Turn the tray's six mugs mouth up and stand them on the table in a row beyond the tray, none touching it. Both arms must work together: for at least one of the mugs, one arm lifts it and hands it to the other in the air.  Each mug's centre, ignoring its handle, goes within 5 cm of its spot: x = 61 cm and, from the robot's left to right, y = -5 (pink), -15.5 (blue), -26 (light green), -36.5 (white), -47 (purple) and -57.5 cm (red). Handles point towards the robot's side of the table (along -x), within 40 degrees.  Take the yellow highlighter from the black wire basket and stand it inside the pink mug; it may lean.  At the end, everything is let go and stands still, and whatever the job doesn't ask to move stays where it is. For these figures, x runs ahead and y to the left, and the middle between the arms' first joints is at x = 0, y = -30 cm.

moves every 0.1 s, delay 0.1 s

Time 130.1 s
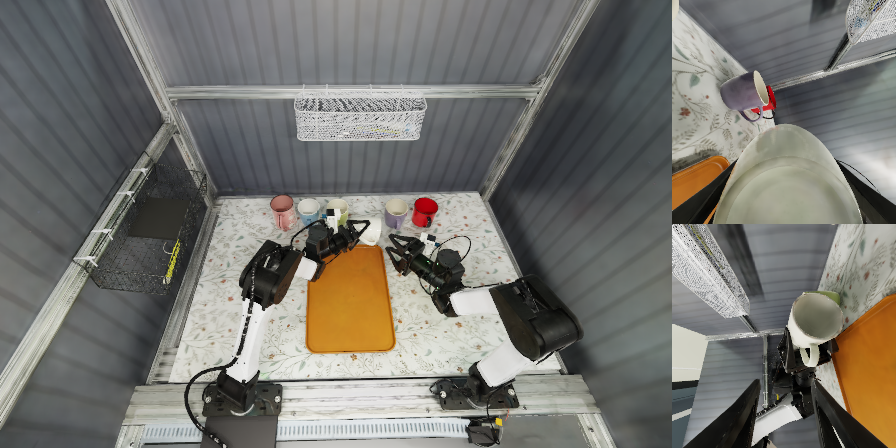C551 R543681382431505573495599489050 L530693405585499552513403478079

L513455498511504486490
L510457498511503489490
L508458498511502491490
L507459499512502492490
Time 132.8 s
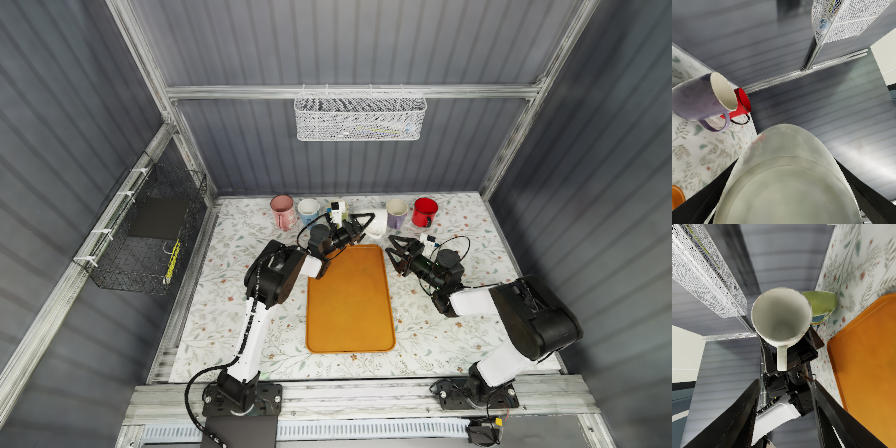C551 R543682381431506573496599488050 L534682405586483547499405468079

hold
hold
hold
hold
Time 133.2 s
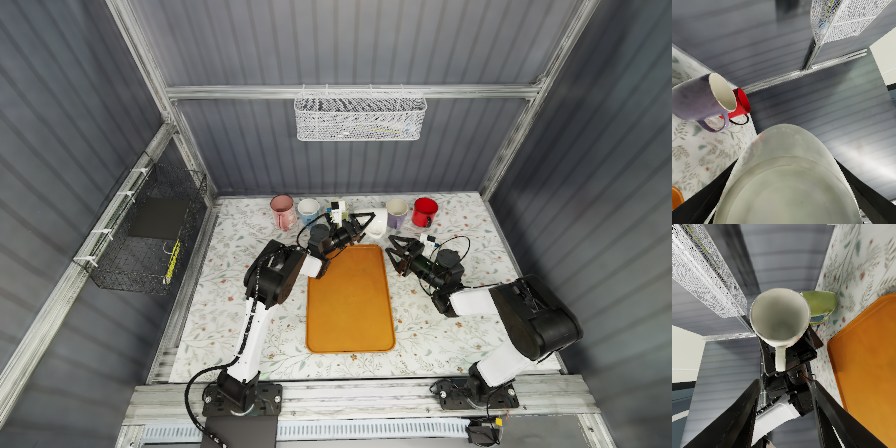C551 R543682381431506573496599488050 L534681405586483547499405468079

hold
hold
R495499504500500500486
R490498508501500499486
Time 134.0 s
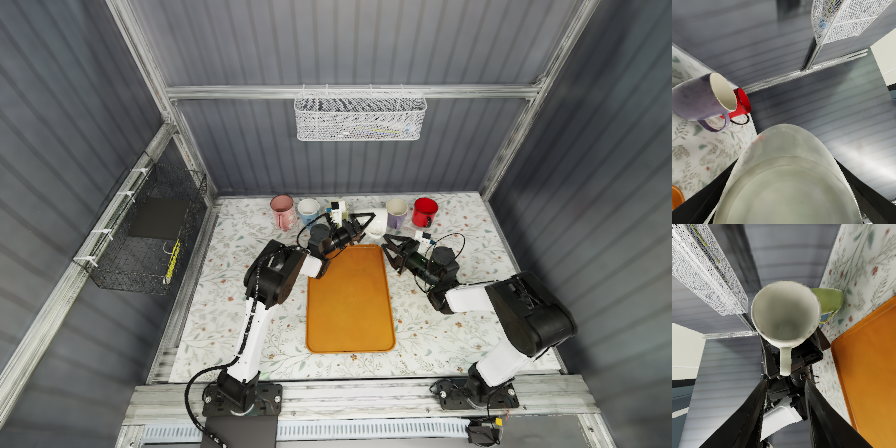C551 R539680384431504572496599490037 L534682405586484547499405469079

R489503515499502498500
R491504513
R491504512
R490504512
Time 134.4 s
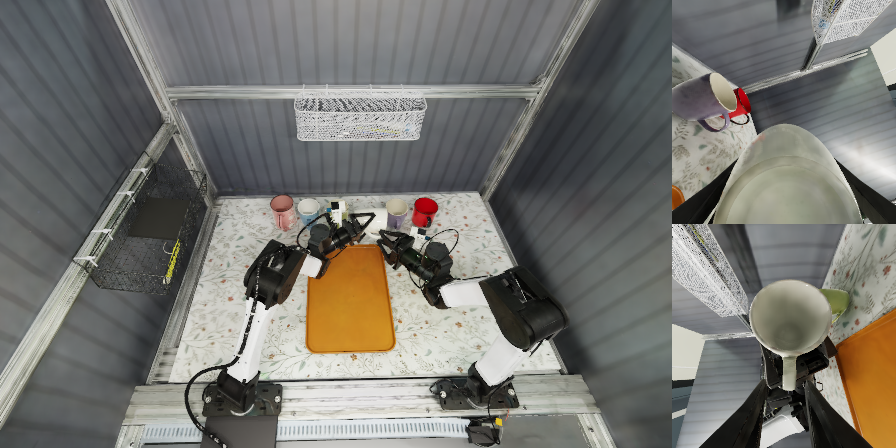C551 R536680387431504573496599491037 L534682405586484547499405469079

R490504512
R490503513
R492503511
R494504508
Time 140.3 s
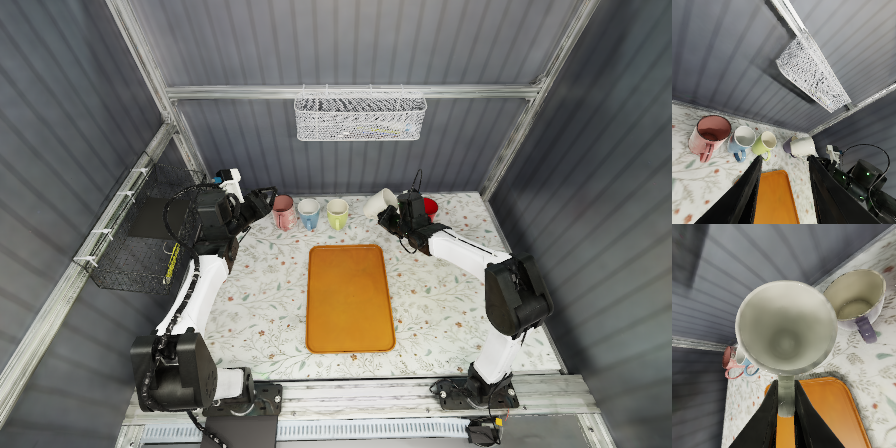C551 R540684409466557575577563487012 L456641395542519589573434480045

R500492505503499483490 L465533478480496515500
R500494506503499482490 L466532476480496514500
R500495507503499483490 L468532476480497513500
R499499510503499482490 L469531473479497513500
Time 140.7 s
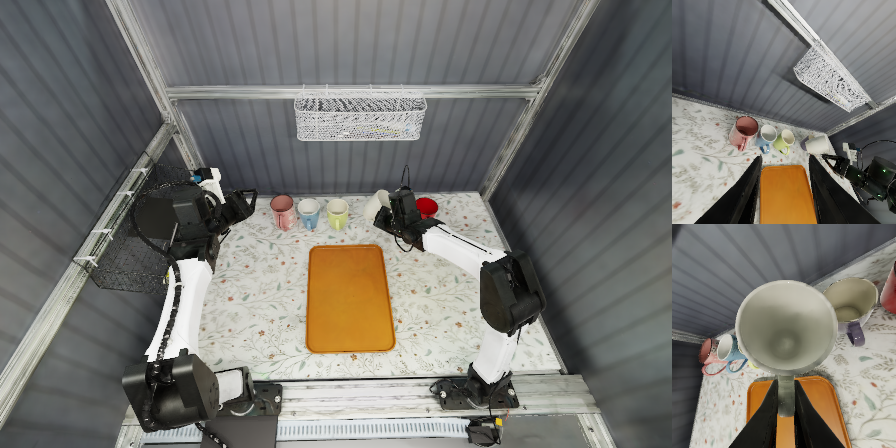C551 R539686409473563572586549489012 L446638389532527591582443489045

R498500513503498482490 L468530472478498512500
R498500515503499483490 L470531472478498511500
R498504518503498483490 L471531471477499510500
R498507520502498482490 L472533469476499510500
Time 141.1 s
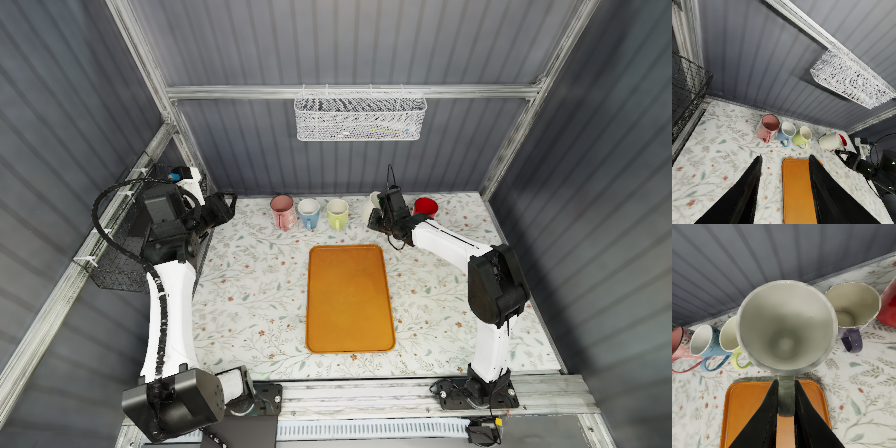C551 R537690411482569570594532493012 L434634382520537591589455498045

R498508521502498483490 L473532470476500509500
R498511521502498483490 L472533470475500508500
R499513521502498484490 L470535470473501507500
R499512521502499485490 L471538473473501505500
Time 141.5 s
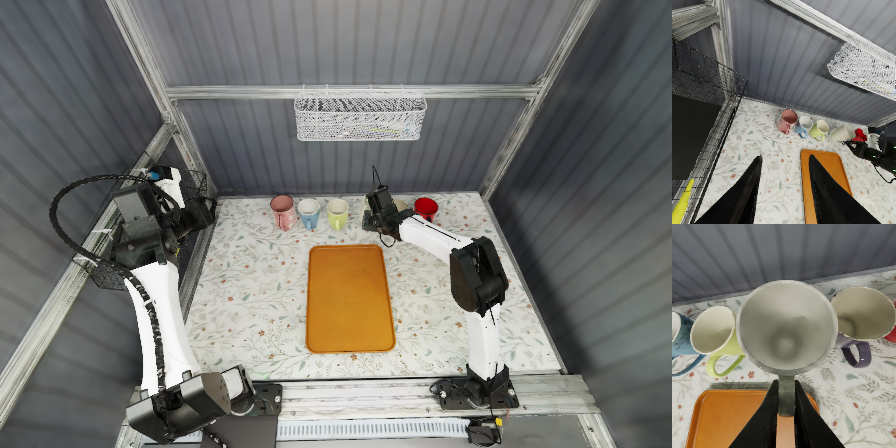C551 R535698417490573567599515498012 L424629373509546588595469507045

R500506518502500488490 L469542475472502503500
R502500513503501491490 L470545476471503502500
R503494510503501494490 L471543478472503500500
R503490510504502496490 L480542481475504498500
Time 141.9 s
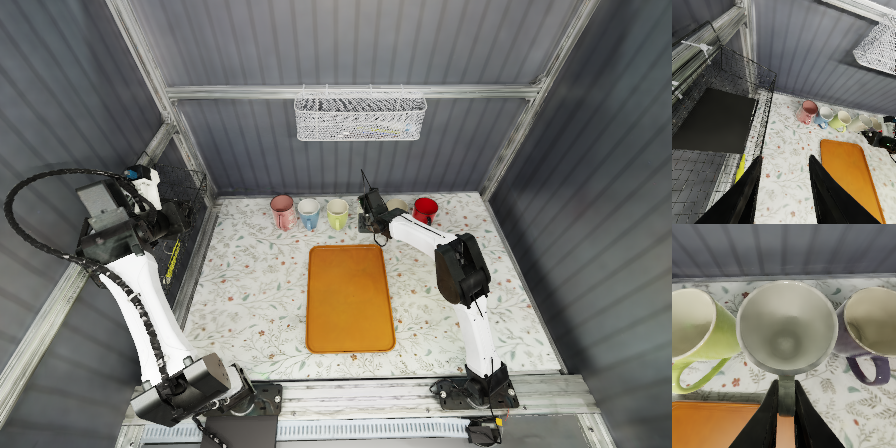C551 R534705420496576565600503503012 L412628366499557582597482514045

R503488509505503498490 L485542483477505496500
R503488508505503499490 L488541486479505494500
R504489506504504500490 L488539489481504493500
R503489506504504500490 L490539491482504492500
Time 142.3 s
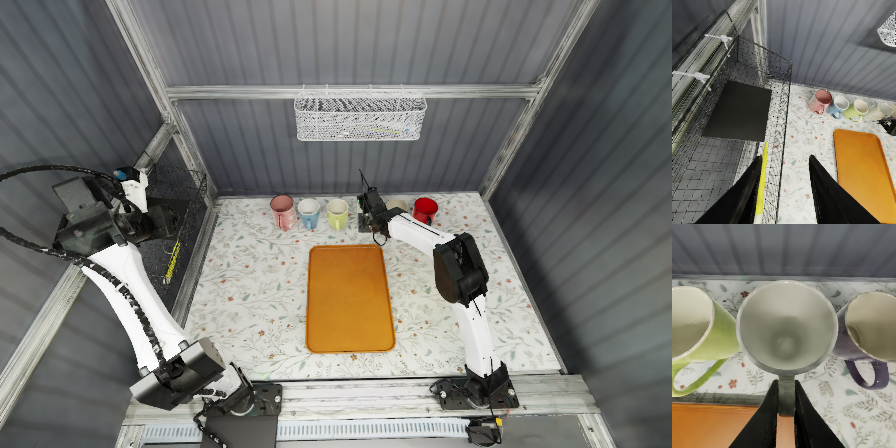C551 R534705421497576565600501504012 L404630362495565576598490515045

R503489506504504500490 L493538491483503491500
R503489506504504500490 L494536492484503491500
R503489506504504501490 L494535493485503491500
R501491505503503501490 L494535494485503491500
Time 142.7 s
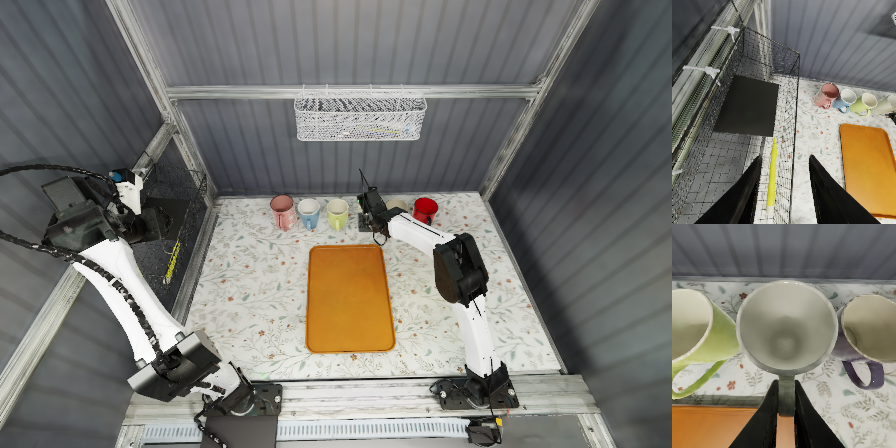C551 R535704422499575566600499503012 L401631360494569573599493515045

R500493503502502501490 L494535494485502491500
R500495502 L496535495486502490500
R500498501 L499534495487502489500
L501534496487502489500
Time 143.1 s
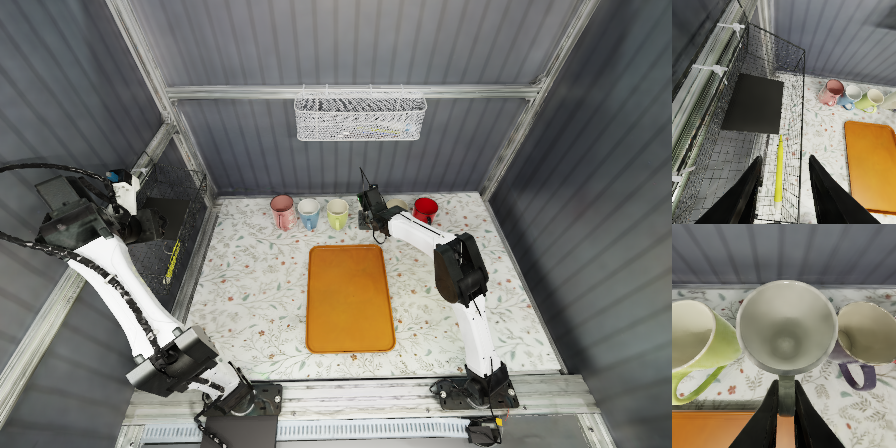C551 R535702423500574568600500501012 L399631360493570571599495515045

L502533497488502488500
L502533498488502488500
L502533498488502488500
L503530498490502489500
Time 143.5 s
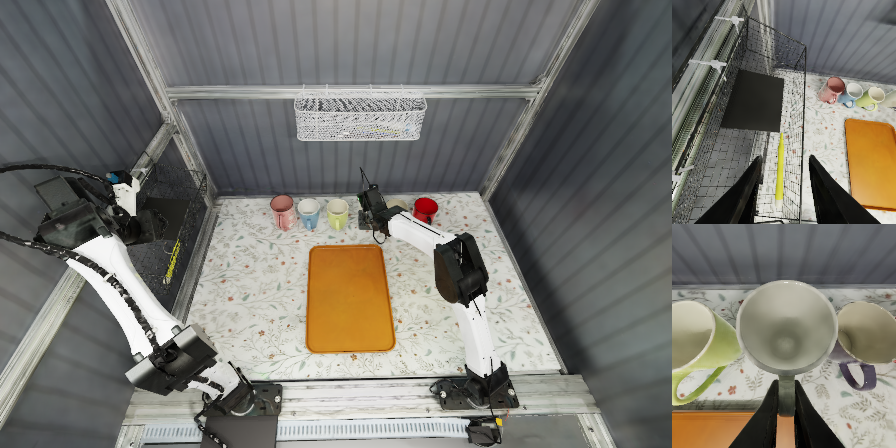C551 R535702423500574568600500501012 L398633359494572569599493515045

L505520497493501492500
L507510496496501495500
L506506497498501496500
L505505498499501497500
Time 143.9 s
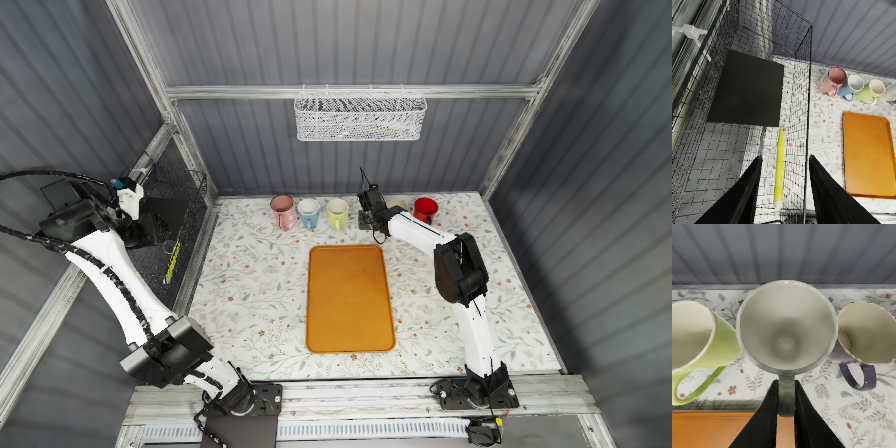C551 R535702423500574568600500501013 L399639359499577563598488515045

L503503500
hold
L500498500
L500498501
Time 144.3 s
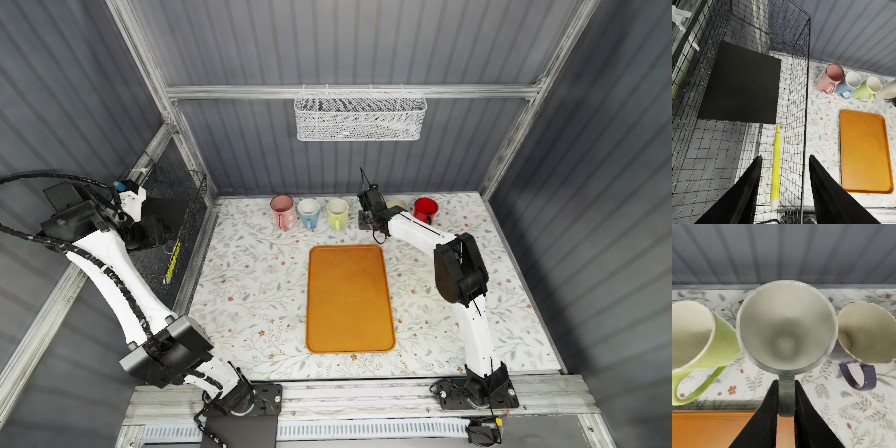C551 R535702423500574568600500501013 L399640359502578563598486515045

hold
hold
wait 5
R499503500 L499500500500500501474
R499506501 L499501501499500500474
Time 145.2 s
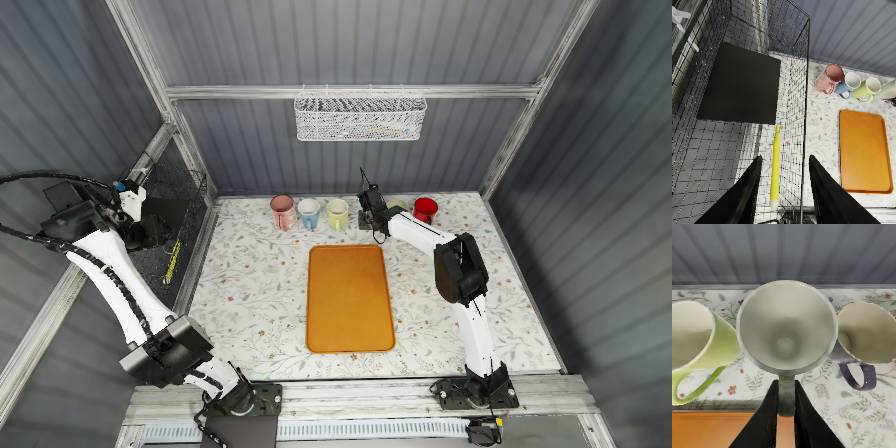C551 R535702423500574568600500501013 L399640359502578563598486514039

R499513502 L499509503496501500487
R500521503 L498516505493502500500
R500527502 L497527508488503499500
R501534500 L495537510484504499500
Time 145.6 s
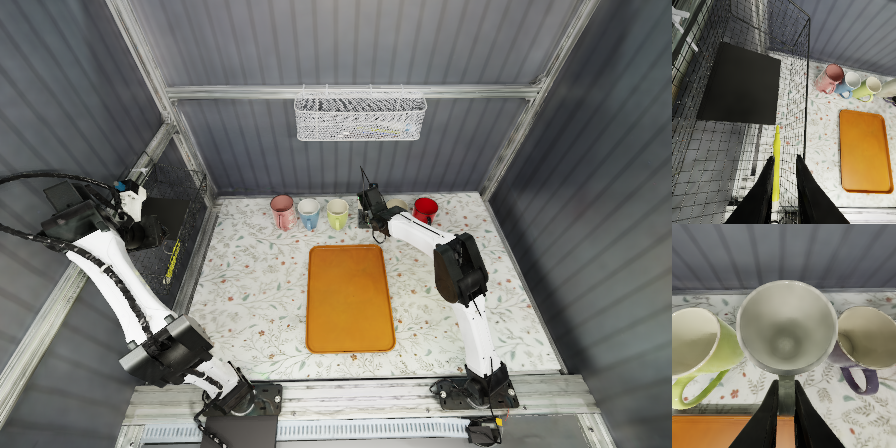C551 R534702424498572570600502501013 L399641359502578562598486514019

R503532498497500499490 L495541509482504499500
R503526498 L495539506482504500500
R502518499 L497533502484503501500
R501513499 L498528500486502501500
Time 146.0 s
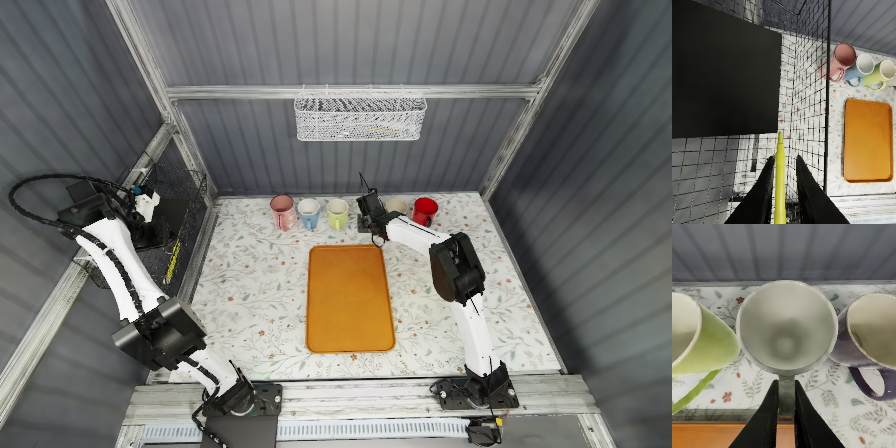C551 R534708424499572569600501501013 L398652363508586550598484511019

R502514499 L498525498488501502500
R503516497497500499490 L499525496488501501500
R503517496497500498531 L499524496489501501500
R503517496496500498531 L499522497490501500500
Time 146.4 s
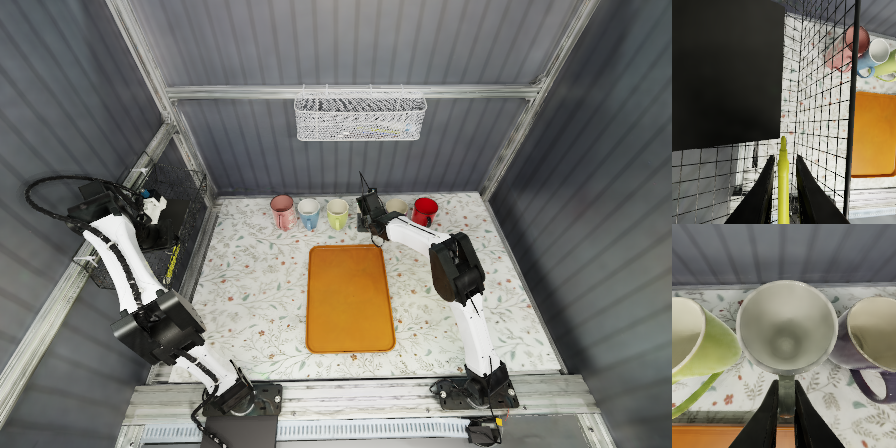C551 R534707425498571570600502501016 L398657364508590544598486511019

R504515492496500498523 L499517497492501500500
R506515486493500496500 L499514498493501501500
R507507479493499496500 L500512498494501501500
R507498471494498497500 L500511498494501501500
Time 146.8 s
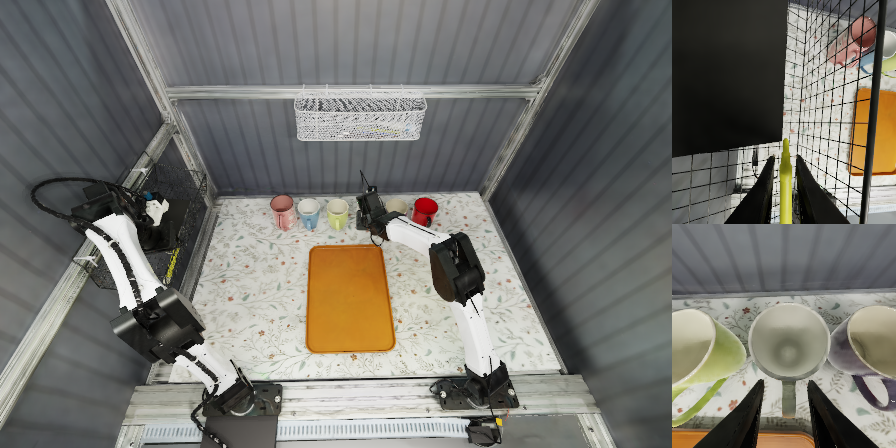C551 R533705426497569572600504501042 L398659364508591541598486511019

R506489465498493499500 L499511498494501500500
R503480465503489501500 L499510498495501500500
R500477466508484503500 L500509498495500500500
R497478467511481504500 L500508498495500500500
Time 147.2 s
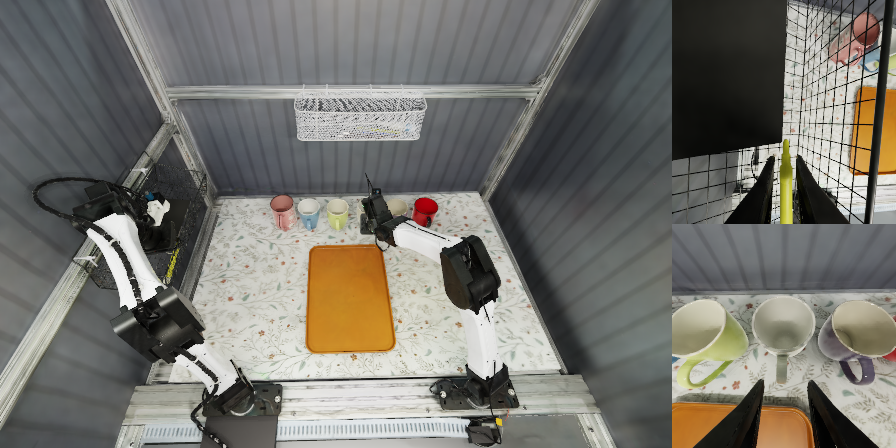C551 R535698417492565575600505506042 L398660364508591540599487511019

R495480465513479504500 L499508497496500500500
R494478464515478503500 L499508497496499499500
R493484475511483502500 L499508497496499499500
R493481475512483502500 L499508497496499499500
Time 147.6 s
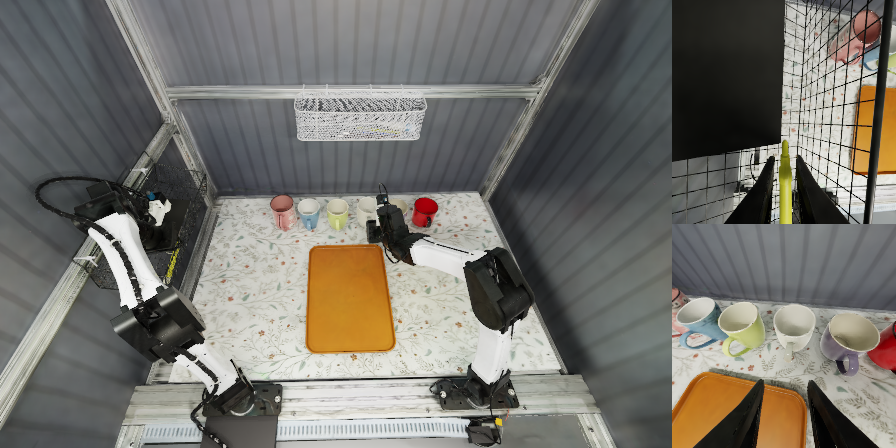C551 R536691408478554581597507522042 L398660364507592540599488510019

R493483474512484501500 L499507497497499499500
R496490470509485500500 L499507498497499499500
R496489473508487499500 L500507498497499499500
R495491476507488499500 L499507497497499499500
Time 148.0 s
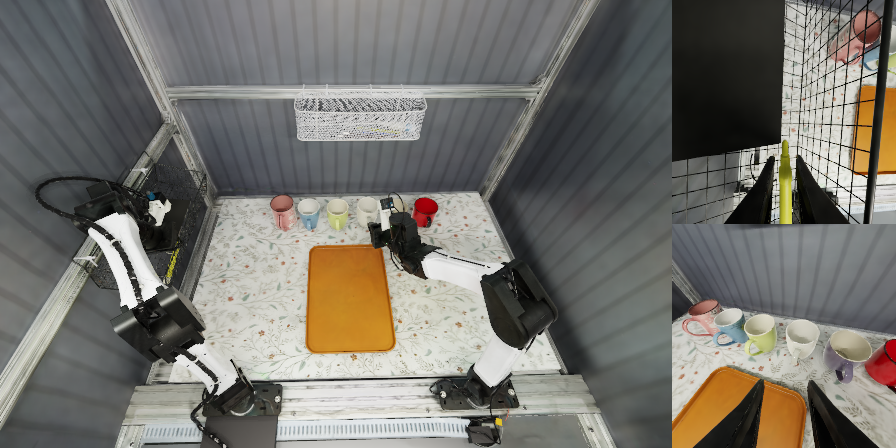C551 R535683402467540585594506533042 L398660364507592540599488510019

R495498477505489498500 L499507497497499499500
R495503478503490498500 L500507498497499499500
R495507481502491497500 L500507497497499499500
R495509482500492497500 L499507498497499499500
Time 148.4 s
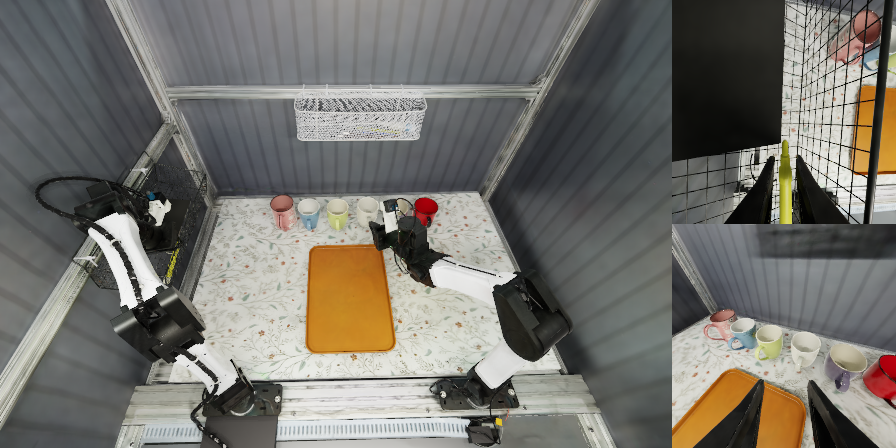C551 R535676398460530587591503540042 L398660364507592540599488510019

R495511485499493497500 L500507498497499499500
R495512485498493497500 L500507498497499499500
R496513484498493497500 L499507497497499499500
R497512483498493497500 L499507498497499499500
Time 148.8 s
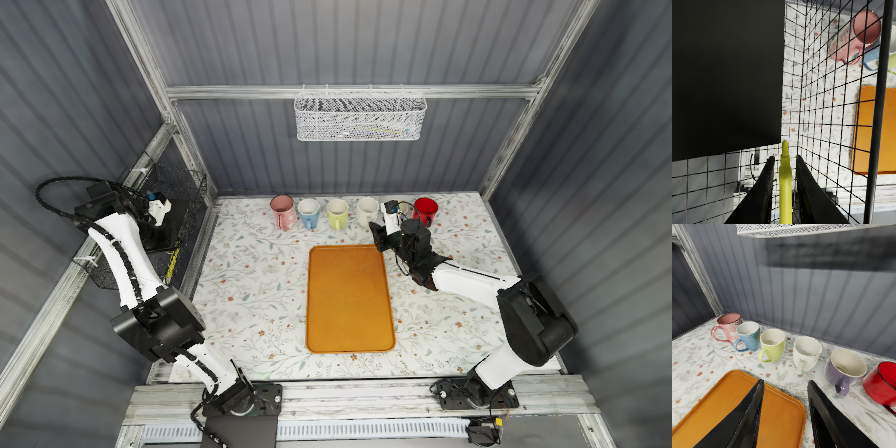C551 R535674396458527587590502543042 L398660364507592540599488510019

R497513484498494497500 L500507498497499499500
R496514487497494497500 L500507498497499499500
R496517489496495497500 L499507498497499499500
R496519490495495497500 L499507497497499499500
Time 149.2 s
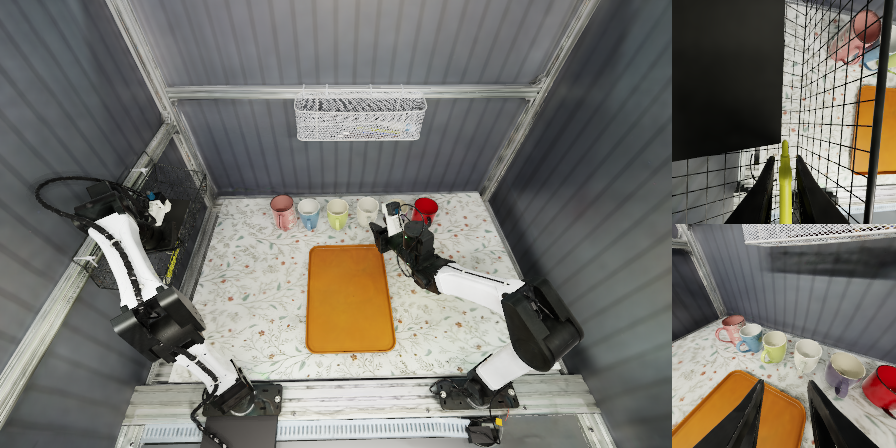C551 R535672395457524587590501544042 L398660364507592540599488510019

R497520490495496496500 L500507498497499499500
R497520490495496496500 L500507498497499499500
R497518491495496497500 L499507497497499499500
R498512494496497498500 L499507497497499499500
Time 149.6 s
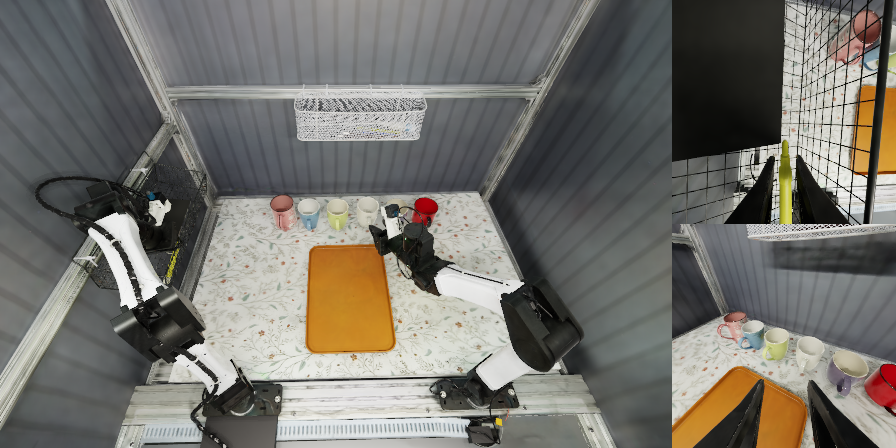C551 R534675393455526585588500547042 L398660364507592540599488510019

R499508496497498498500 L500507498497499499500
R500506498 L500507498497499499500
R501504499 L499507498497499499500
R501503500 L499507497497499499500
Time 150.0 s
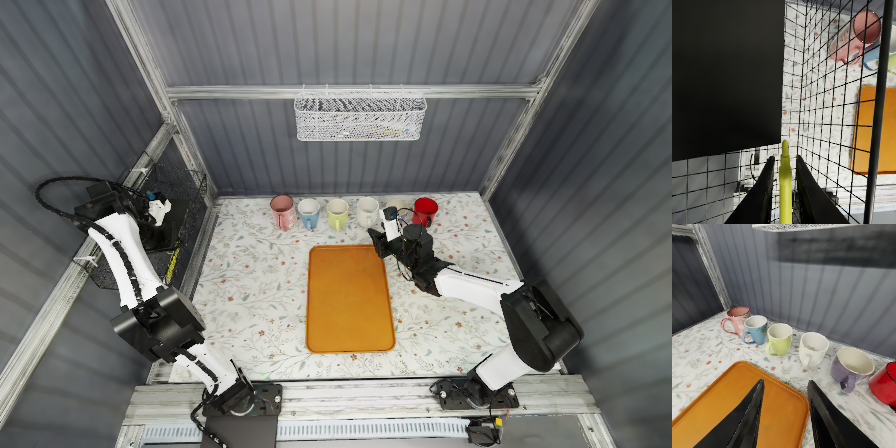C551 R534676392453529584587500549042 L398660364507592540599488510019

L499507497497499499500
L500507497497499499500
L500507497497499499500
L499507497497499499500
L499507498497499499487
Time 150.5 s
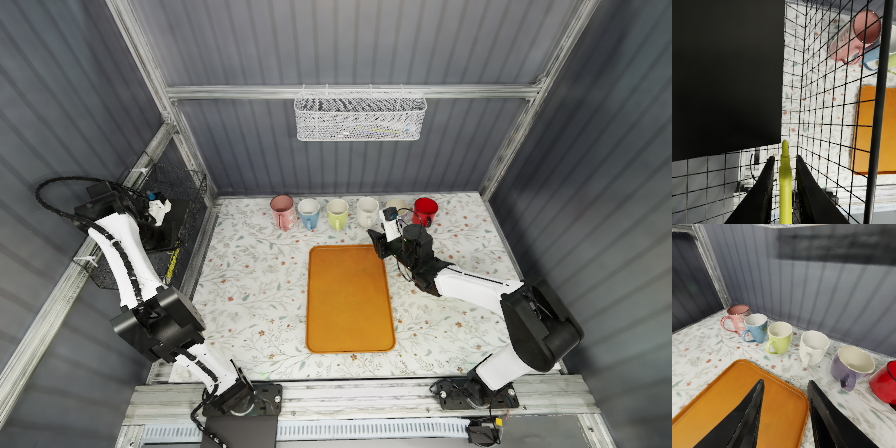C551 R534677392453529583587500549042 L398660364507592540599488510019

L499507498497499499487
L500507497497500498494
L501507498497500498495
L501506498497500498495
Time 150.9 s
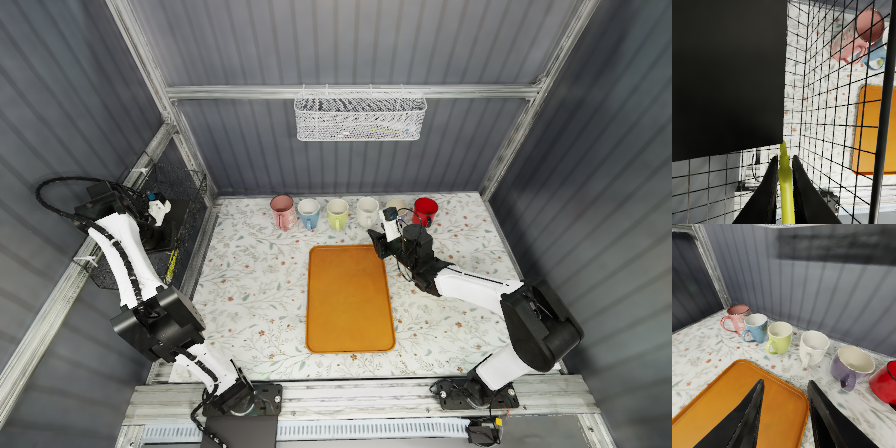C551 R534677392453529583587500549042 L398660364507592539599488511012

L501506498497500498490
L501506498497500498490
L501506498497500498490
L501506498497500498490
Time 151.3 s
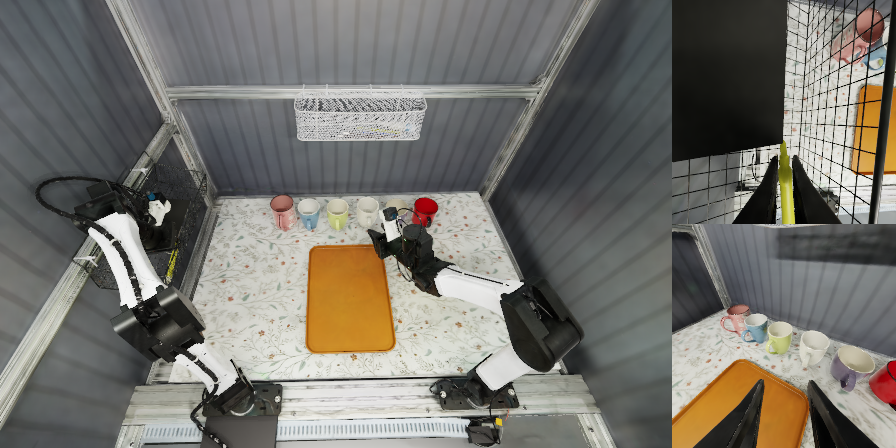C551 R534677392453529583587500549042 L398660364507592539599488511012

L500501499499499498490
L500496500500499498490
L499486503503499499490
L499476505506499500490
L498460512513498501490
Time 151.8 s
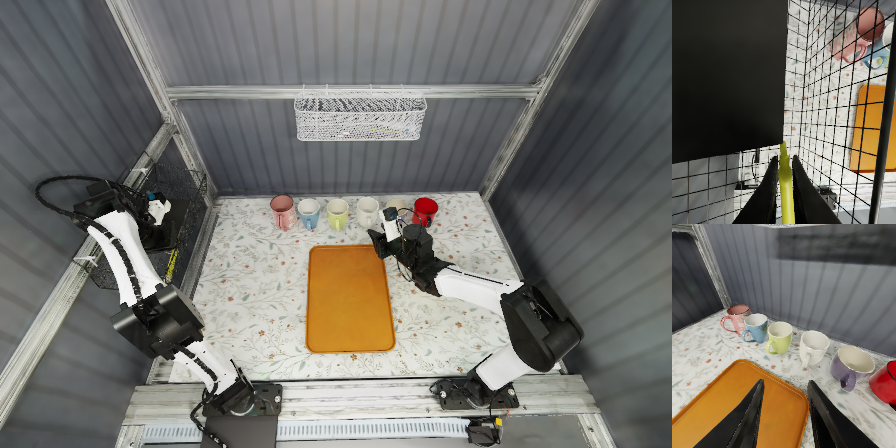C551 R534677392453529583587500549042 L397660364508593537599487511012

L499445518520497503490
L499429526528497504490
L497419533534496506490
L501417534536496503490
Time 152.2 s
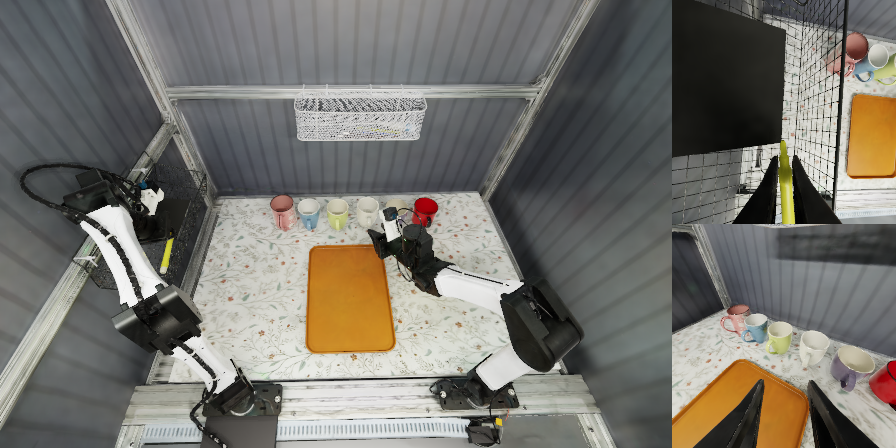C551 R534677392453529583587500549042 L396650368505588547599489511012

L503420533536497502490
L510425535533498502490
L518428537531500503490
L529441538527502504490
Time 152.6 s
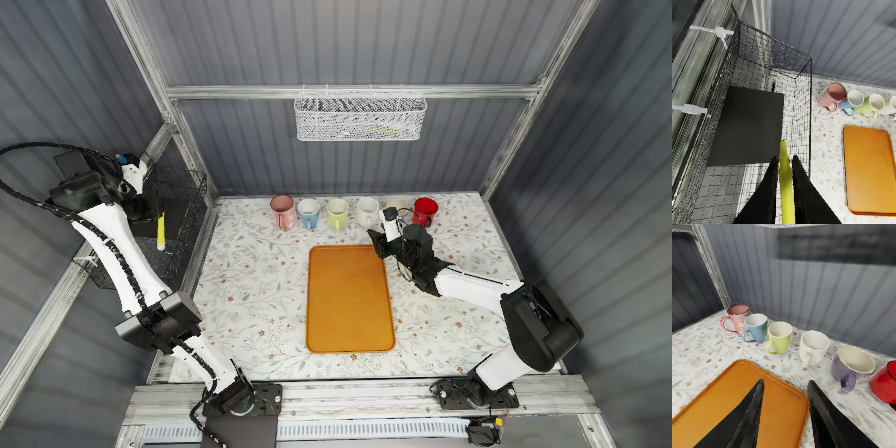C551 R534677392453529583587500549042 L396633377499574567598489514012

L536453537522503504490
L536461532519502505490
L533460529520500507490
L529460528521499508490
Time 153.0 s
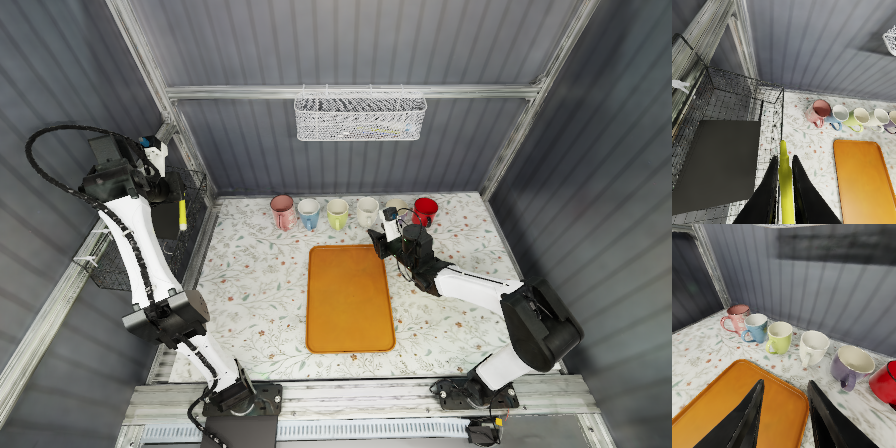C551 R534677392453529583587500549042 L407631389502568574599488508012

L528458529523499509490
L518454520522499508490
L515456522523499507490
L517456525525499507490
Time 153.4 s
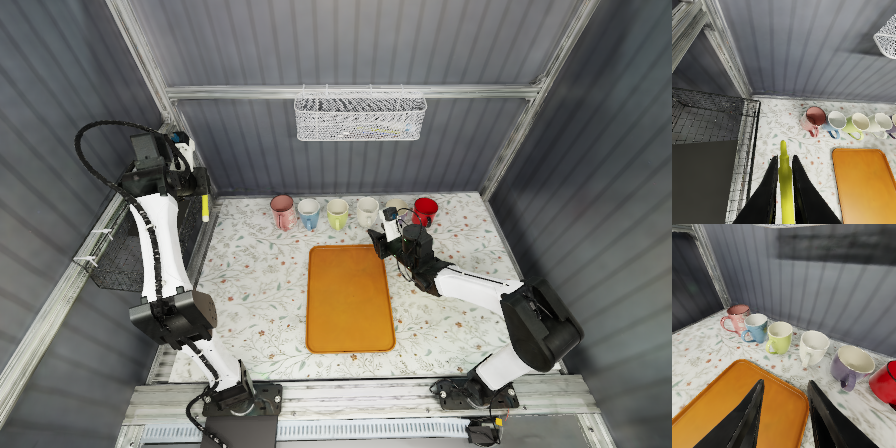C551 R534677392453529583587500549042 L416634399501564577600493505012

L520460529525499506490
L525461533526501506490
L522458534528501505490
L517458532528500505490
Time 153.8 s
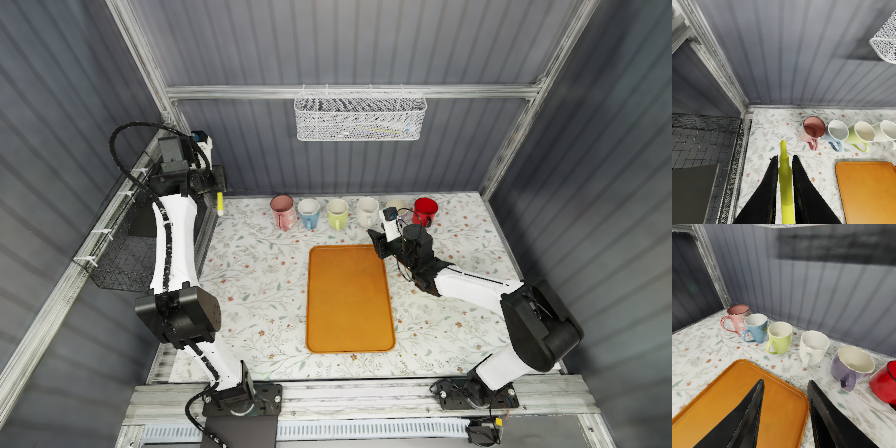C551 R534677392453529583587500549042 L424638408500558581600496503012

L516459533529500504490
L517461535529501503490
L517463534528501502490
L517468535527501502490
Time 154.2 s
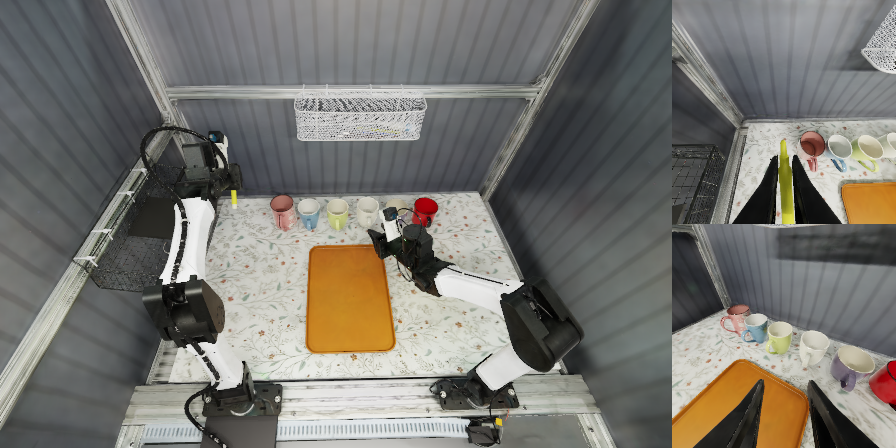C551 R534677392453529583587500549042 L430641418499548588600500501012

L518473536527501501490
L516473532526501501490
L517474531526502500490
L518472530528502500490
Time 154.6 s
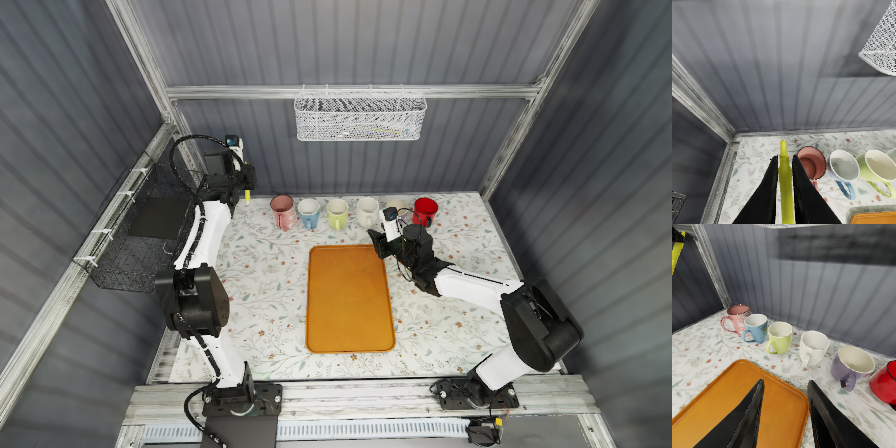C551 R534677392453529583587500549042 L436648428500540592600502499012

L517469527527502499490
L519472526527502499490
L520474525527502498490
L518472522527502498490
